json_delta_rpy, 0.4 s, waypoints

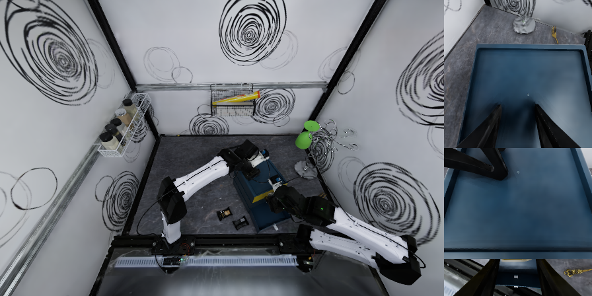R 166 -166 189, 60 24 -76, 38 -93 1, 57. L 281 -89 235, 26 -55 -79, -91 -42 -1, 53. Camera -129 73 893, 65 -1 -76, -1 -100 0

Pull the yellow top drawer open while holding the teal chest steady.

{"right": {"position": {"x": 6.6, "y": 4.9, "z": 4.0}, "rotation": {"roll": 0.9, "pitch": -0.6, "yaw": 0.5}, "grip": 0.52}, "left": {"position": {"x": -5.4, "y": 3.7, "z": -10.6}, "rotation": {"roll": 2.4, "pitch": 1.5, "yaw": -0.5}, "grip": 0.59}}
